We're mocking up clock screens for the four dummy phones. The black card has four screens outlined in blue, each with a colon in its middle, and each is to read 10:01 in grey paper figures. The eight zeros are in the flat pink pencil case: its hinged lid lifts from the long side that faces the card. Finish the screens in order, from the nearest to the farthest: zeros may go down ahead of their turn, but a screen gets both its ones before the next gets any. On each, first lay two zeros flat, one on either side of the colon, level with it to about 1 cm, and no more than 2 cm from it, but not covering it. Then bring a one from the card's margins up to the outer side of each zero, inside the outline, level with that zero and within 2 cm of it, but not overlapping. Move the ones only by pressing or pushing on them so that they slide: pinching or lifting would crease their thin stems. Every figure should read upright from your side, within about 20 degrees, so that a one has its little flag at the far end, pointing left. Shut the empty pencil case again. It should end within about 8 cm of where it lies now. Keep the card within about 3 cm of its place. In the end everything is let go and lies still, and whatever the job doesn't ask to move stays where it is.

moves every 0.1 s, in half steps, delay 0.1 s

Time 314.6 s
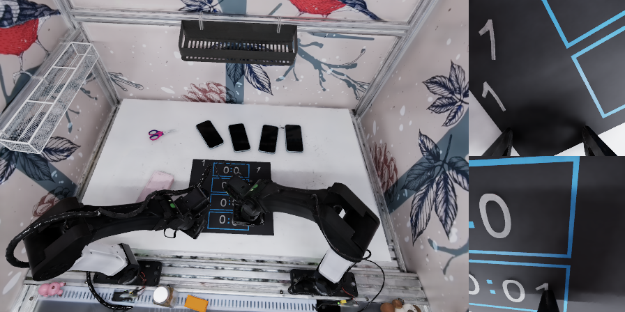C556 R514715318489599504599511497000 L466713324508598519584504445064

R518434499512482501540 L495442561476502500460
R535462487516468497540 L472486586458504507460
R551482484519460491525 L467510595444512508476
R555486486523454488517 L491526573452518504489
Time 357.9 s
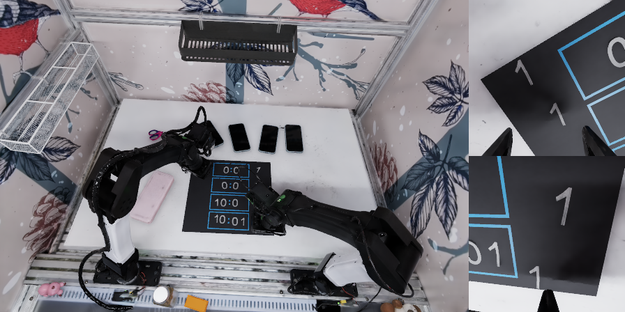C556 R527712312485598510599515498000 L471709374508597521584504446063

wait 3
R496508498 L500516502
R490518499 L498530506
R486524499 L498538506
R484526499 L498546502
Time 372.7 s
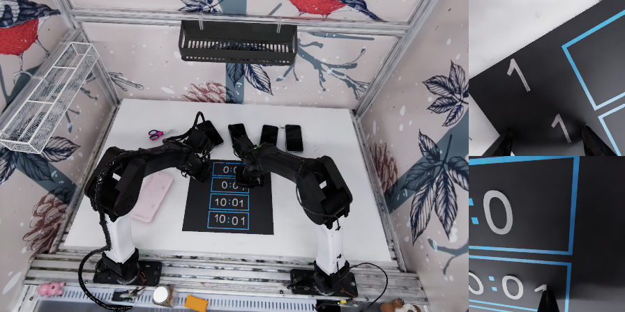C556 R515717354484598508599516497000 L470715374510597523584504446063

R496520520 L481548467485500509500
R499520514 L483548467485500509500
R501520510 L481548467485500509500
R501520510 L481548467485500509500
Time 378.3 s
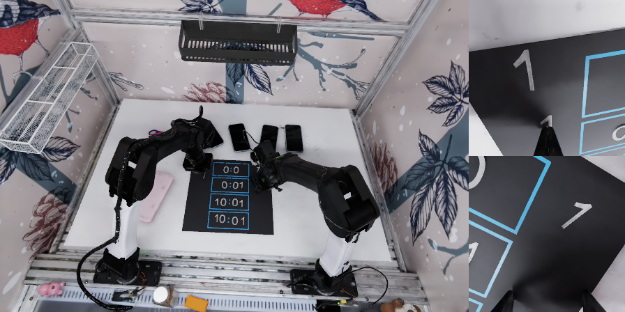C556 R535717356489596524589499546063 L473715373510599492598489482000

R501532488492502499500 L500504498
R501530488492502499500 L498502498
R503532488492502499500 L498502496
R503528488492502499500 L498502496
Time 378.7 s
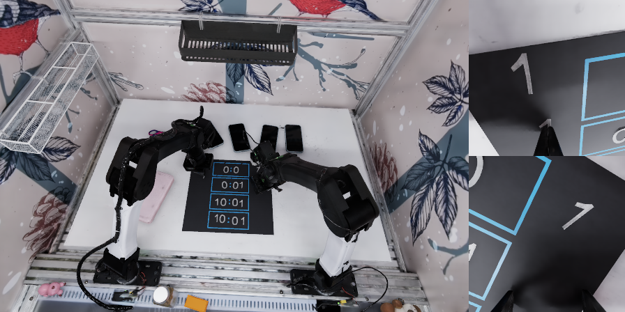C556 R535717356489596524589499546063 L473715373510599492598489482000

R503526488494502498500 L498502496
R503524488494502498500 L498502496
R503526488494502498500
R503526488494502498500
R503524488494502498500
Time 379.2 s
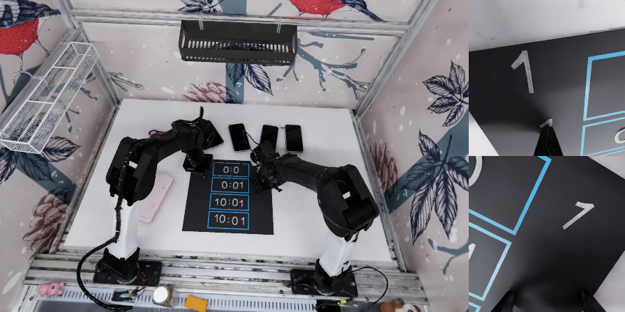C556 R535717356489596524589499546063 L473715372510599492598489482000

R503526488494502498500
R503526488494502498500
R508534479490502497500 L500510500
R512544469486502495500 L500522500
R512544469486502495500 L500520500
R512544469486502495500 L500520498
R512544469486502495500 L499520492
R512544469486502495500 L503520488
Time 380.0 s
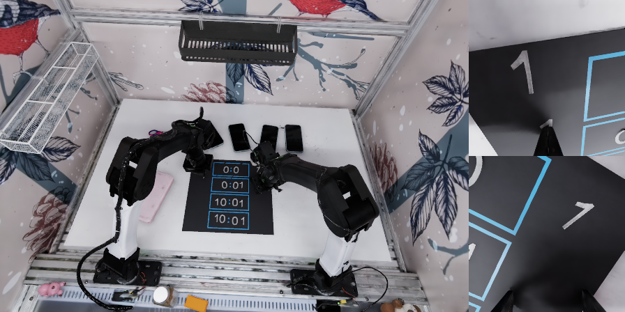C556 R535717356489596524589499546063 L473716372510599492598489482000

R512544469486502495500 L505520484
R512544469486502495500 L506520479
R512544469486502495500 L508520475
R512544469486502495500 L512520471
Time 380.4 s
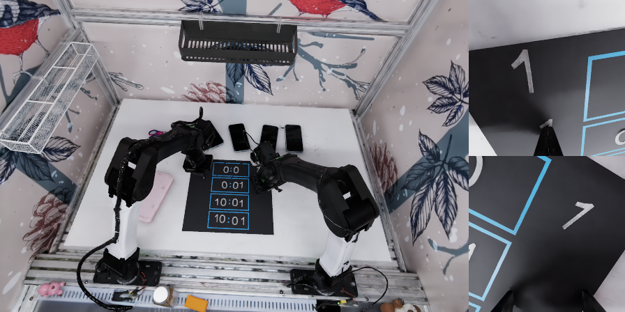C556 R535717356489596525589499546063 L473716372510599494598489482000

R512544469486502495500 L520520466496498500500
R512544469485502493500 L527520460494498498500
R512544469485502493500 L537520453492496499500
R512544469485502493500 L542520447488496497500
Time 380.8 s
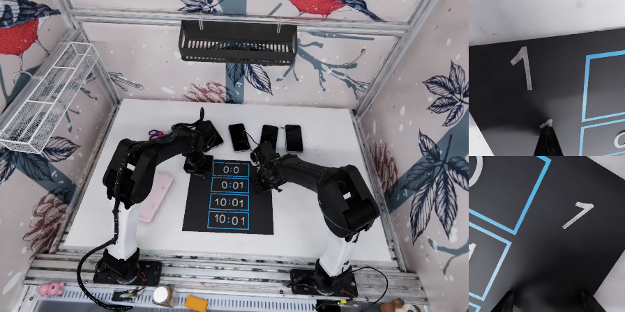C556 R535717356489596525589499546063 L474716372510600497598490484000

R512544469486502495500 L544520445486494497500
R512544469486502495500 L542520443486494497500
R512544469486502495500 L542520443486492497500
R512544469483502493500 L542518441484492497500
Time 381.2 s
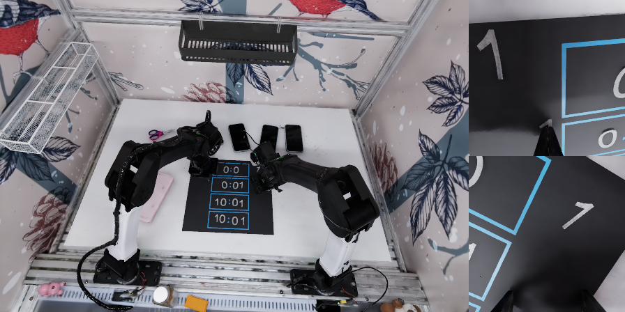C556 R535717356488596525589499546063 L478716369510600499599490488000

R512544469483502493500 L542518441484492497500
R512544469485502493500 L540518441484494497500
R512544469485502493500 L528518448484496497500
R512544469483502493500 L519518454486498497500
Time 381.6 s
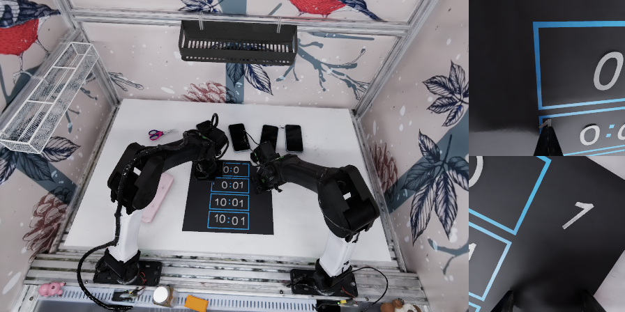C556 R535717356488596525589499546063 L483716365510599499599490493000

R512544469484502495500 L513518459486500497500
R512544469484502495500 L511518459486502497500
R512544469483502493500 L511518461484504497500
R512544469485502493500 L511518461484504497500
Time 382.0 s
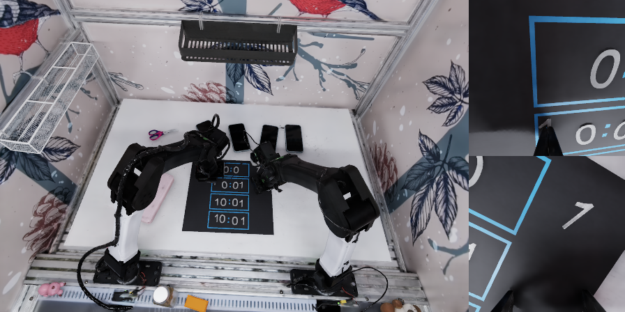C556 R535717356488596525589499546063 L484716365510599499599490495000

R512544469485502493500 L511518461484504497500
R512544469483502493500 L511518459484504497500
R512544469483502493500 L519518454484504497500
R512544469484502495500 L526518450484504499500
R512544469483502493500 L532518445484504497500
R512544469485502493500 L534518445484506497500
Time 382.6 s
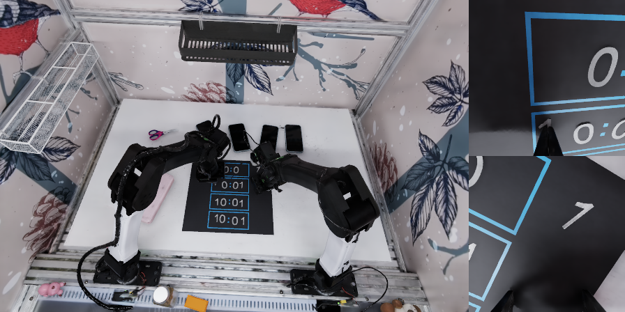C556 R535717356488596525589499546063 L486716363511599499599489494000

R512544469483502493500 L525518454486504499500
R512544469483502493500 L511518465486502499500
R512544469483502493500 L502518474488500501500
R512544469483502493500 L500518476488500501500
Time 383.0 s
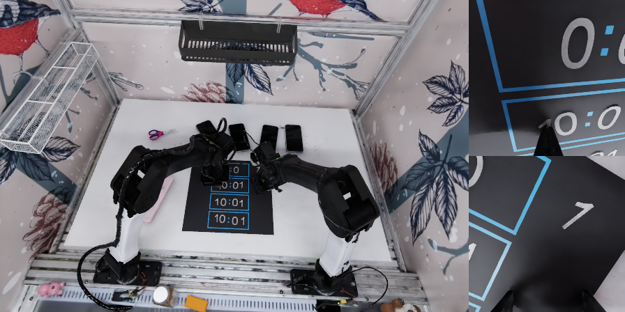C556 R535717356488596525589499546063 L489716360512599497599488493000

R512544469485502493500 L498518478488500501500
R512544469483502493500 L498518478488500501500
R512544469483502493500 L498518478490500503500
R512544469483502493500 L498518478490500503500
R512544469483502493500 L493518492494502504500
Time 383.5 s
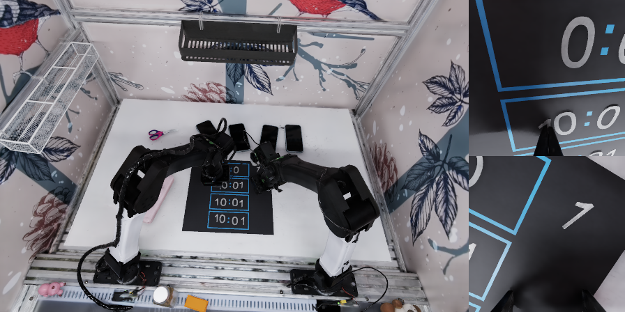C556 R535717356488596525589499546063 L489716360512599497599487494000

R512544469483502493500 L488518505498502506500
R512544469483502493500 L488466503498502506500
R512544469485502493500 L488412503
R512544469485502493500 L500414504500502494500
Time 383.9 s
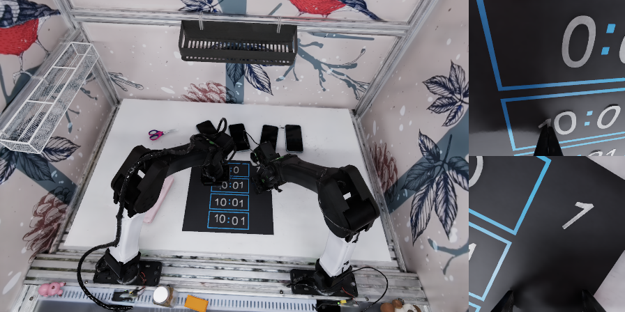C556 R535717356488596525589499546063 L488714359510599493599489494000

R512544469483502493500 L517426513506500479500
R512544469484502495500 L519468511510500473500
R512544469484502495500 L521494512512500473500
R512544469483502493500 L520490525514500477500
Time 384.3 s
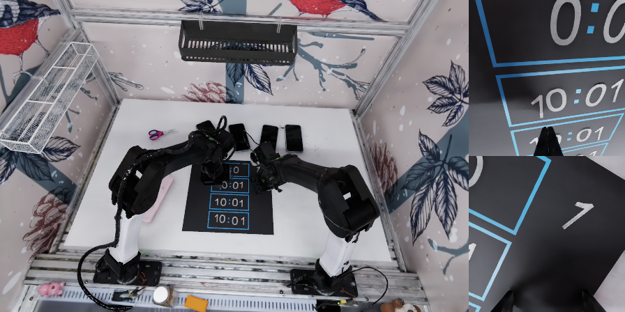C556 R535717356488596525589499546063 L490713356516598489598483494000

R512544469485502493500 L521472537519500481500
R512544469485502493500 L519460543521500484500
R512544469483502493500 L511460537519498489500
R512544469483502493500 L507462534515498491500
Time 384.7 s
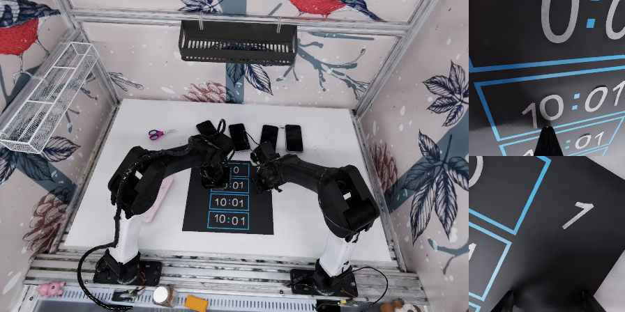C556 R535717356488596525589499546063 L492714356521597490598479494000

R512544469484502495500 L504462530515498491500
R512544469483502493500 L502464528514500493500
R512544469485502493500 L502468522512500495500
R512544469483502493500 L501482514508502497500
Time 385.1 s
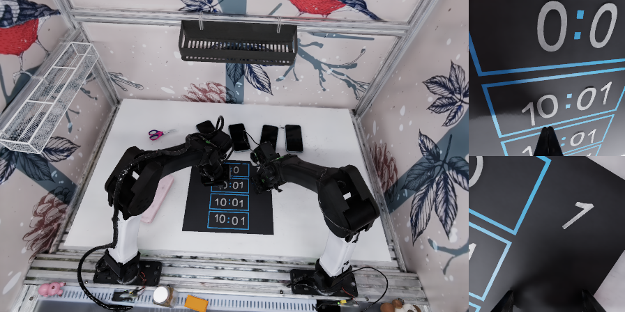C556 R535717356488596525589499546063 L492711358523597494597476494000

R512544469483502493500 L501494508
R512544469483502493500 L503500508
R512544469483502493500 L502500506
R512544469485502493500 L502500506
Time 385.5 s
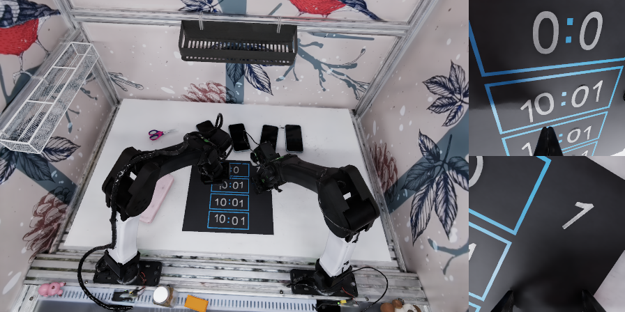C556 R535717356488596525589499546063 L492710359525597496597475493000

R512544469485502493500
R512544469483502493500 L498504500
R512544469484502495500 L498504500
R512544469484500495500 L498504500
R512544469485502493500 L500504498
R512544469485502493500 L500504498
R512544469483502493500 L500504498
R512544469483502493500 L500504498
R512544469483502493500 L500504498
R512544469483502493500 L500504498
R512544469483500493500 L500504498
R512544469483502493500 L500504498
R512544469483502493500 L500518498
R512544469485502493500 L500530498
R512544469485502493500 L498536498
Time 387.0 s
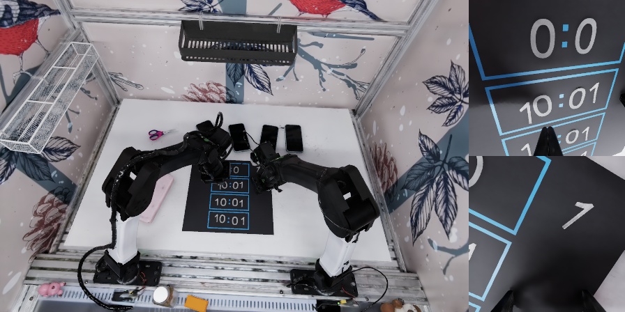C556 R535717356488596525589499546063 L493709361525597497596474492000

R512544469483502493500 L495540492
R512544469483502493500 L493536490
R512544469483502493500 L493530492
R512544469483502493500 L493522492
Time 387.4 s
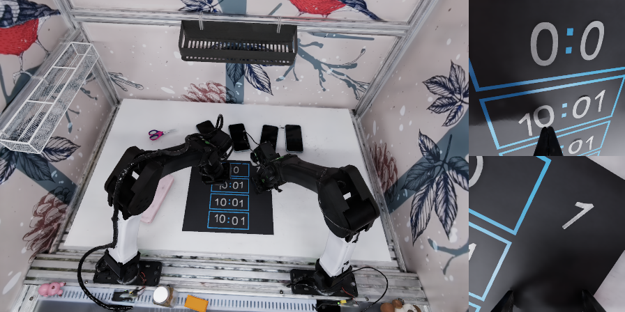C556 R535717356488596525589499546063 L493713361525597497596475492000

R512544469483500493500 L493520490
R512544469483502493500 L493526490494498504500
R512544469483502493500 L491532489494498504500
R512544469485502493500 L491538489494498504500
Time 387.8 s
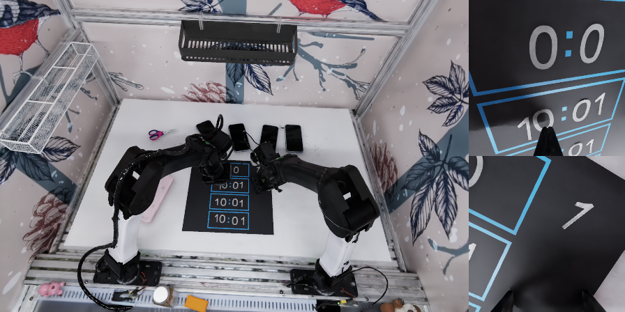C556 R535717356488596525589499546063 L493713361526597498596474492000

R512544469485502493500 L491542489
R512544469483502493500 L493534490
R512544469483502493500 L493526490
R512544469484502495500 L491526489
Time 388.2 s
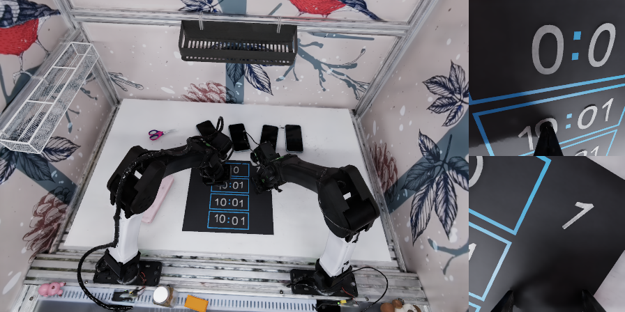C556 R535717356488596525589499546063 L494716361526597498596474492000

R512544469483502493500 L489524485494498504500
R512544469483500493500 L489524485494498504500
R512544469485502493500 L489524485494498504500
R512544469485502493500 L489524487494498504500
R512544469483502493500 L489524487494498504500
R512544469483502493500 L481524485494500504500
R512544469483502493500 L473524484494500504500
R512544469483500493500 L465524483494500504500
R512544469483500493500 L456524481494500506500
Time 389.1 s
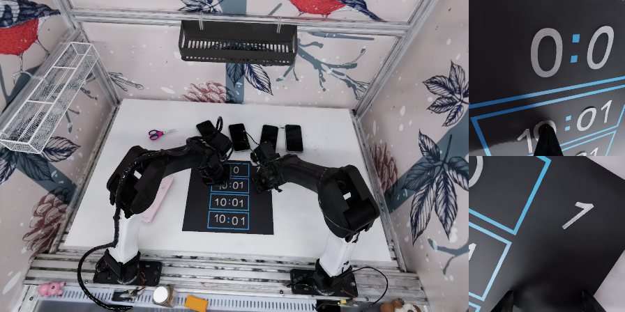C556 R535717356488596525589499546063 L494716362528596498596472492000

R512544469483502493500 L451524484495500508500
R512544469485502493500 L443524482495500512500
R512544469485502493500 L436524481493498515500
R512544469483502493500 L432524479493498517500
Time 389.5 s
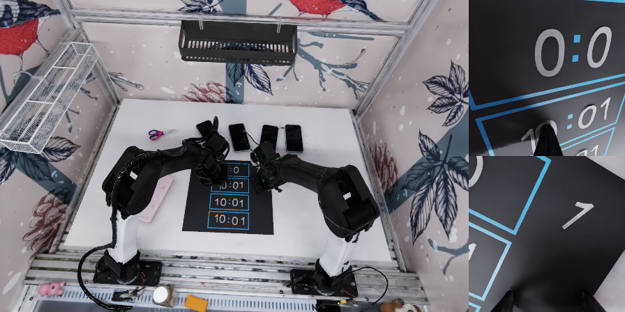C556 R535717356488596525589499546063 L492716362532595500594468491000

R512544469483502493500 L432524477493500517500
R512544469484500495500 L432524475491500519500
R512544469483500493500 L432524475491500519500
R512544469483502493500 L432524473491500519500
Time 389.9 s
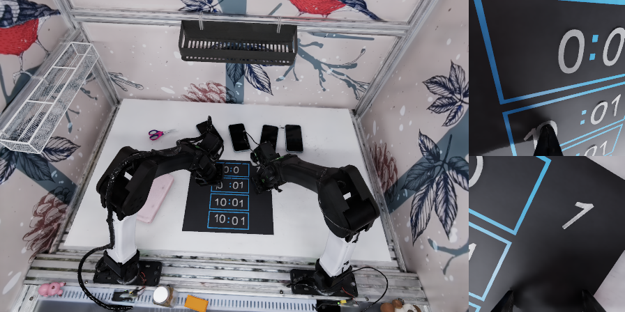C556 R535717356488596525589499546063 L489716362532595500594468491000

R512544469485502493500 L430524471491500519500
R512544469485502493500 L430524471489500519500
R512544469483500493500 L440524470489500517500
R512544469483502493500 L450524472489500517500
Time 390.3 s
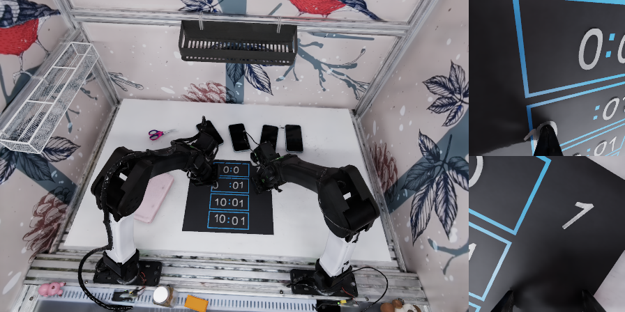C556 R535717356488596525589499546063 L484716362532595501594468491000

R512544469483500493500 L454524469489500519500
R512544469485502493500 L458524469489500519500
R512544469483502493500 L458524471489500517500
R512544469483502493500 L458524471489500517500
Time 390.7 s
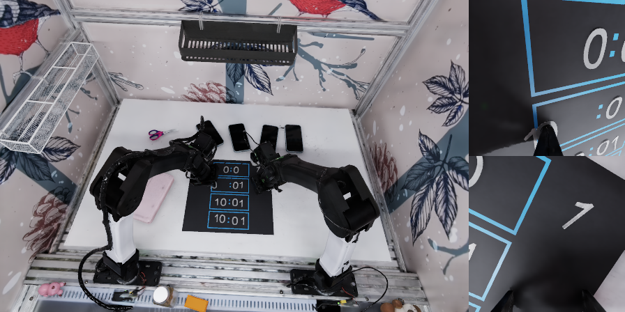C556 R535717356488596525589499546063 L484716362532595501594468491000

R512544469483500493500 L460524471489500517500
R512544469483502493500 L462524471489500517500
R512544469485502493500 L462522473489498517500
R512544469483502493500 L481522485495498508500
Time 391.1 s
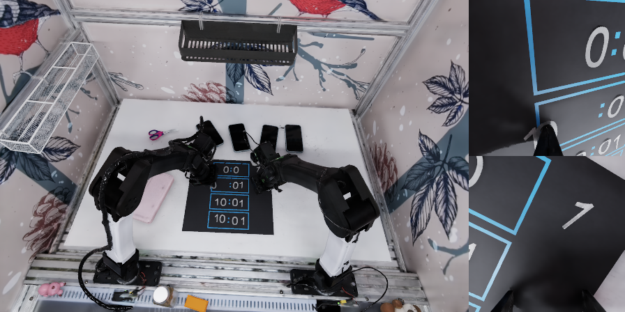C556 R535717356488596525589499546063 L483716362532595501594468490000

R512544469483502493500 L500522500500500500500
R512544469483500493500 L500470500
R512544469485502493500 L498416498
R512544469485502493500 L498416496497498508500
R512544469483502493500 L504422498501500510500
R512544469483502493500 L508448493499500516500
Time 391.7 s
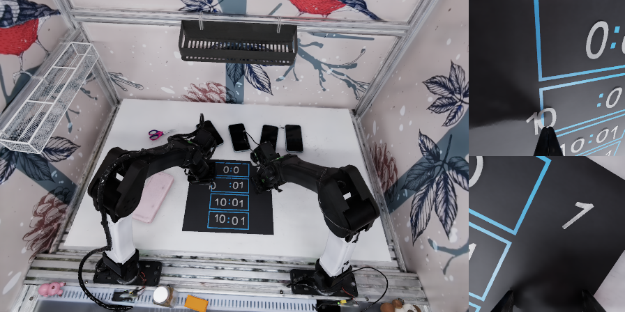C556 R535717356488596525589499546063 L481711362527596498596473492000

R512544469483500493500 L505474484496498524500
R512544469483500493500 L509496481496498520500
R512544469483502493500 L507522485495498516500
R512544469483502493500 L503522492495496508500
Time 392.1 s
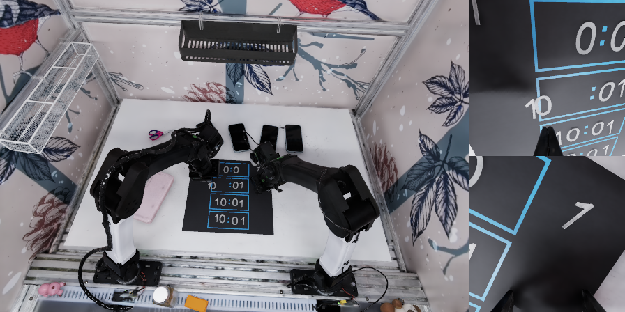C556 R535717356488596525589499546063 L481708360516599498598484491000

R512544469485502493500 L506512498
R512544469485502493500 L512498499
R512544469483502493500 L514494499
R512544469483502493500 L514492499
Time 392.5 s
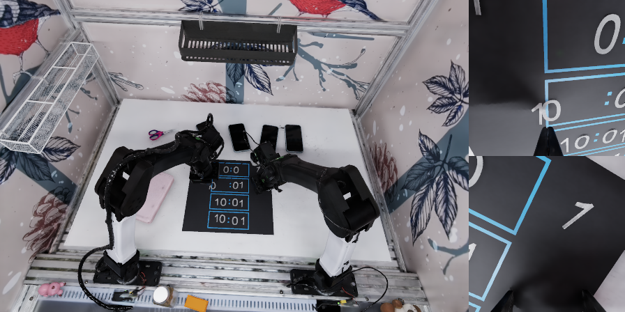C556 R535717356488596525589499546063 L480711360513599497599487492000

R512544469484500495500 L514492499
R512544469483500493500 L514494499
R512544469483502493500 L514492501
R512544469483502493500 L510494503
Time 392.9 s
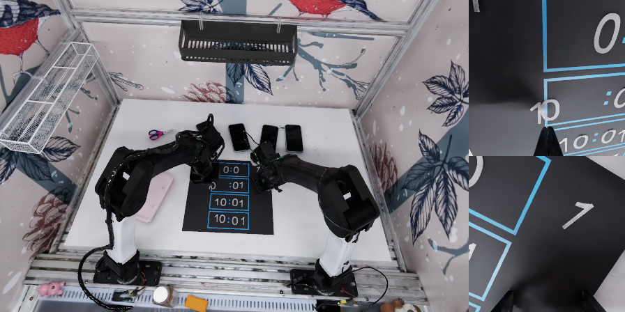C556 R535717356488596525589499546063 L481710360513599496599487493000

R512544469485502493500 L506494504
R512544469485500493500
R512544469483502493500
R512544469483502493500
R512544469483500493500 L480490498504502502500
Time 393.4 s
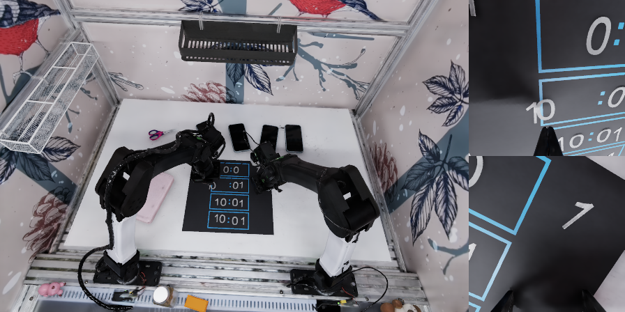C556 R535717356488596525589499546063 L482710360514599497599486493000

R512544469483500493500 L460480495506504504500
R512544469483502493500 L460494495508504505500
R512544469485502493500 L468508498510504503500
R512544469485502493500 L480508505510504503500
